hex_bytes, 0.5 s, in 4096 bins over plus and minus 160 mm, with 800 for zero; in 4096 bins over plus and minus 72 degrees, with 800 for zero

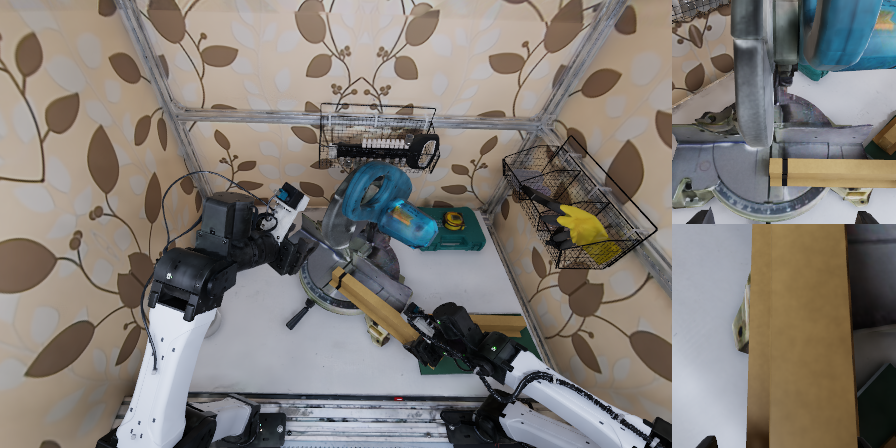R 227 803 282, -44 81 39, 68 1 74, 62. L -61 462 360, 57 52 63, 74 -1 -67, 66. Camera 909, 1 76 65, 100 -2 0

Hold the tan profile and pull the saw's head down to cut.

7767F97B28028DB80657A8008008008008008004C5
